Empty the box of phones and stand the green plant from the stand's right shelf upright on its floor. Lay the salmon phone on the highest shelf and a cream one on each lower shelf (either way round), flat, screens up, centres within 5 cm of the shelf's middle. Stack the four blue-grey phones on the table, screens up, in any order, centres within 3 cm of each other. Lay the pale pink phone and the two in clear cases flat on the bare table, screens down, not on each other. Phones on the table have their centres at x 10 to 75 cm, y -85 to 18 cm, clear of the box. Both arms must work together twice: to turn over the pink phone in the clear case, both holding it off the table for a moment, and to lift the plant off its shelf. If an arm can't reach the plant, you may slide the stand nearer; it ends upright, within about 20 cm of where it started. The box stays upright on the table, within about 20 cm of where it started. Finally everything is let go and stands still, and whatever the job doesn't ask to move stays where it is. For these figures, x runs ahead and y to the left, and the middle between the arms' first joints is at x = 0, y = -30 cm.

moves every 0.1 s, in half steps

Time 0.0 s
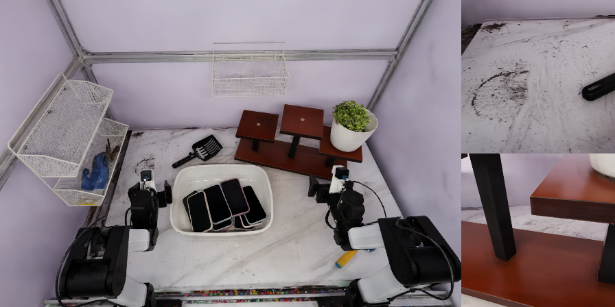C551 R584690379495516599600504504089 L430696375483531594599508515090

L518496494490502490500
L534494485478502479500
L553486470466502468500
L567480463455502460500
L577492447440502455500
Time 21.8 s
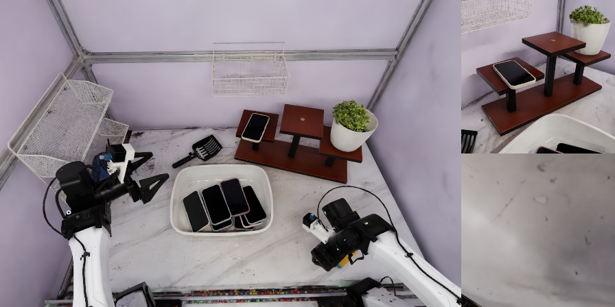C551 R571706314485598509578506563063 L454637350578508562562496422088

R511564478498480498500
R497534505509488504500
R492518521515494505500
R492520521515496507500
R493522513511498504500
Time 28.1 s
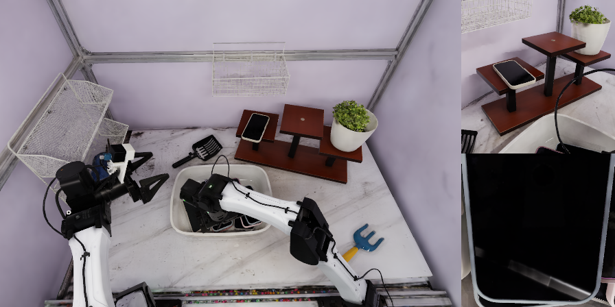C551 R493703343509597521592484536088 L454637350578508562562496422088

R506534509504504499500
R510540508
R510534508
R509520504
R511512498
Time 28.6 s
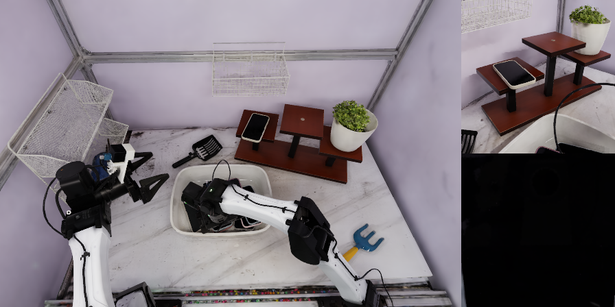C551 R493708344508597524593484534088 L454637350578508562562496422088

R511510496
R511510496
R518510500497496495500
R523510505497490495500
R529510508497486493500
R533510507497482493500
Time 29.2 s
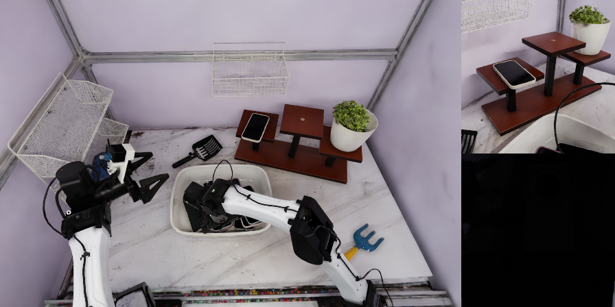C551 R494709345506597525592485537088 L454637350578508562562496422088

R535508507495482493500
R535504507495480493500
R530500502496484491500
R527500500496488491500
R525500497496494491500
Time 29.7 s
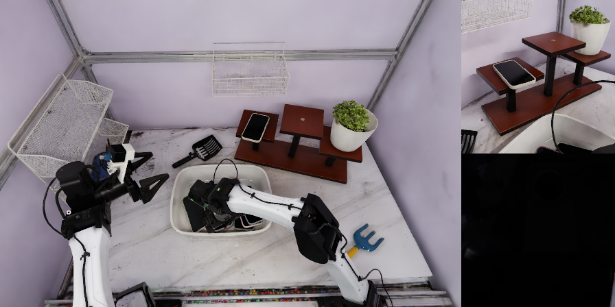C551 R495710347504597525589485544088 L454637350578508562562496422088

R525502497496496491500
R526502495496498491500
R526500495495498493500
R526500495495498493500
R522502494495498493500
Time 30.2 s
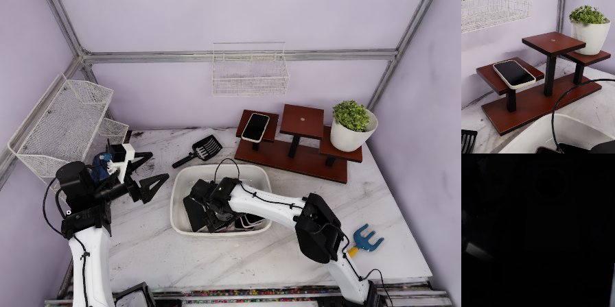C551 R497710347504597525588485545088 L454637350578508562562496422088

R515502495497500493500
R511502496
R509502496
R509502496
R507502497
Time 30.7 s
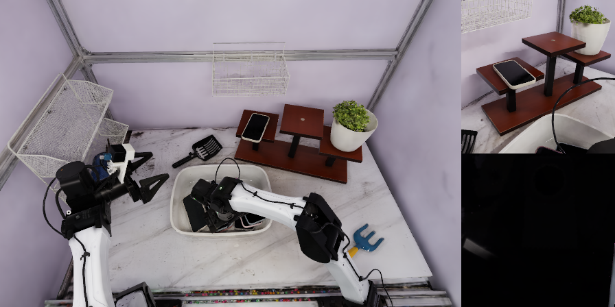C551 R498709347505597524588484545088 L454637350578508562562496422088

R505502497
R503502497
R503502497
R503502497
hold
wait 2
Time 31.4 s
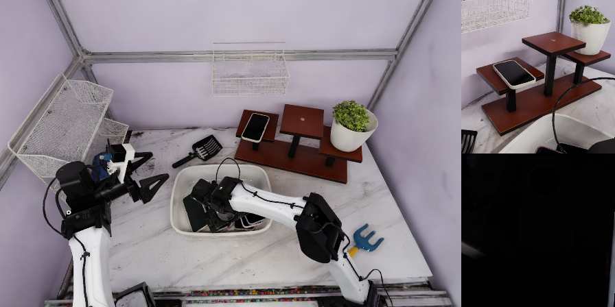C551 R498709347506597524588483545088 L454637350578508562562496422088

R495502505
R488502510
R479502520502496500500
R464508533507496508500
R454510543510496510500
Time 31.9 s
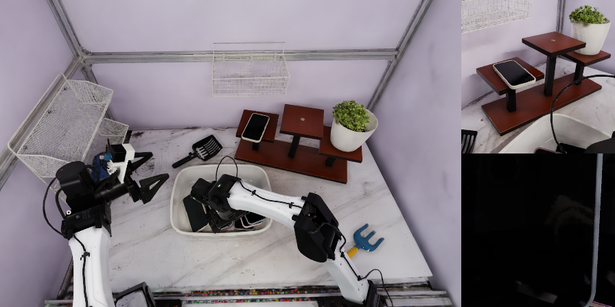C551 R501708346512597522586478547088 L454637350578508562562496422088

R450510551514496513500
R451508547513498515500
R456506542515500517500
R457506540514502519500
R457506540514502519500
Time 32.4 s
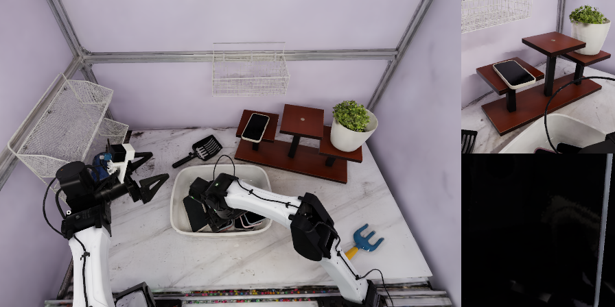C551 R500709347514597522584477549088 L454637350578508562562496422088

R457506540514502519475
R457506540514504519475
R459504538513504517486
R462502535513504517500
R465502531511502517500
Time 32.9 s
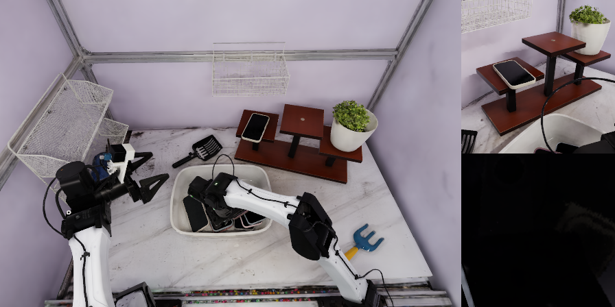C551 R498709350512596524585478548063 L454637350578508562562496422088

R470502524509502514500
R479482514506502511500
R489462504504500509500
R502442490
R513424478
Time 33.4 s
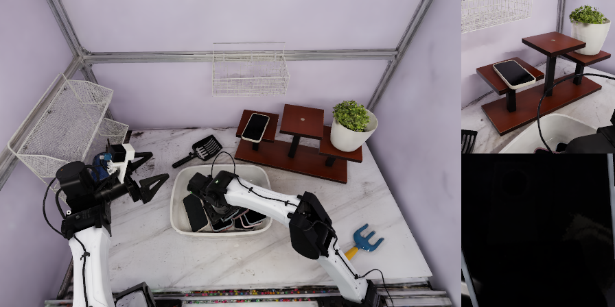C551 R496708353508596527586480546063 L454637350578508562562496422088

R513428478
R513432478
R510438480
R506444481
R504448482
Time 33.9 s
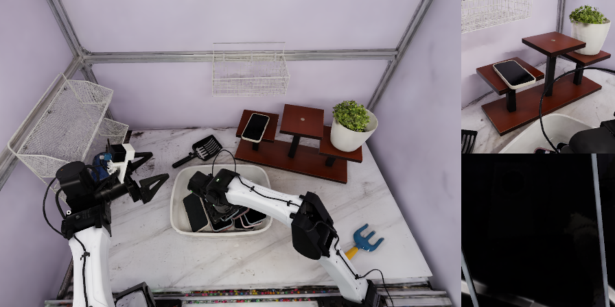C551 R497706352509596527586479546063 L454637350578508562562496422088

R504448482
R501452484501498506500
R498464489
R497486493
R497504495
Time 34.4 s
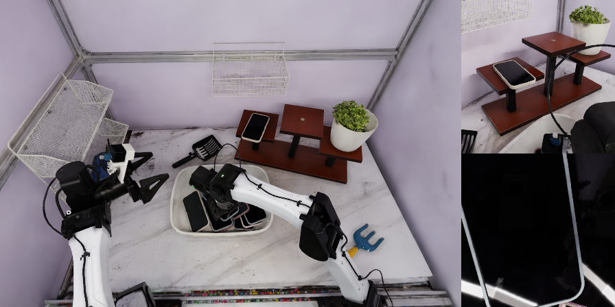C551 R498698352506596529587481546063 L454637350578508562562496422088

R497512493
R497512495
R497510495
R497510497
R498510498
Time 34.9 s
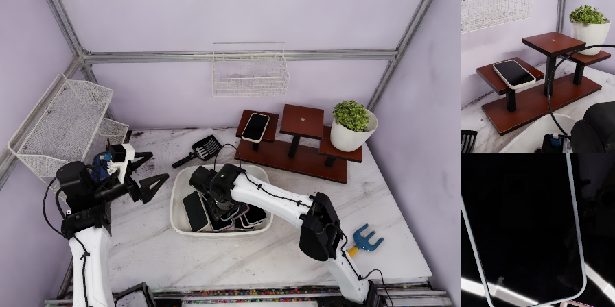C551 R498698351506596528587481546063 L454637350578508562562496422088

R498510498
R498510498
R500510498
R500510498
R502510498
R502508498
R478514536498488510526
R452520572497476524526
R435520593499468533514
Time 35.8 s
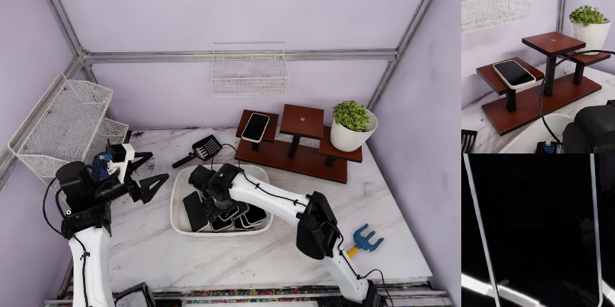C551 R495700352502597526585484550088 L454637350578508562562496422088

R433512604502466537500
R448496573506474530500
R457486538506480522500
R470482516505486513500
R476484509506490509500
